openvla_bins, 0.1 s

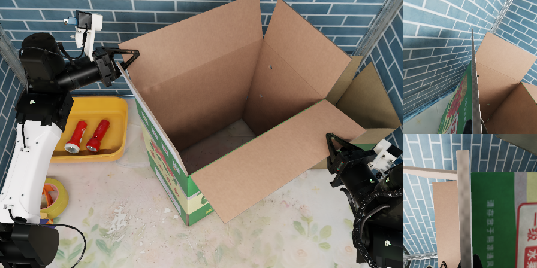R 285 11 668, -26 -74 61, 3 63 78, 5. L -153 -179 680, 85 -42 33, 50 42 -75, 5. Camera 963, 4 -52 -85

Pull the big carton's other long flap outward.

128 128 128 128 128 128 0 129 128 128 128 128 128 0
